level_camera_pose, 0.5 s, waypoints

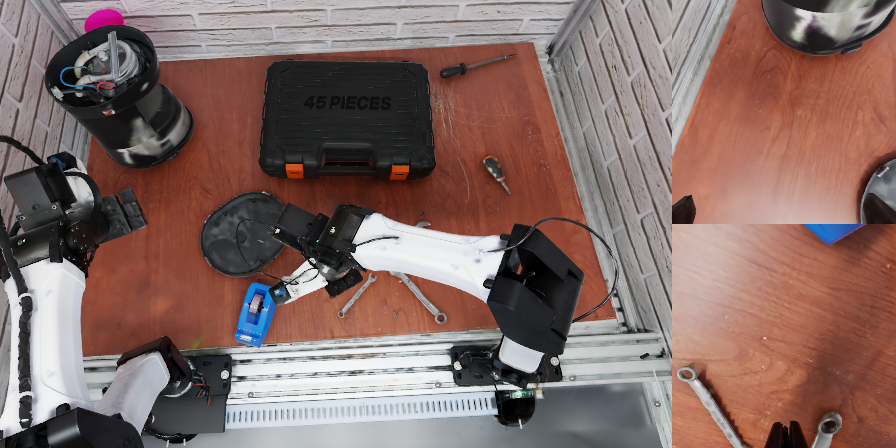R -10 785 191, -12 99 1, -51 -7 86, 4. L -396 691 275, -20 83 52, 93 -1 38, 94. Camera 856, 1 94 35, 100 -1 0
R497696298488599501449493586004 L401673319480583552593499538094

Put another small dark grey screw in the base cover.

R465698322468594505514500599000
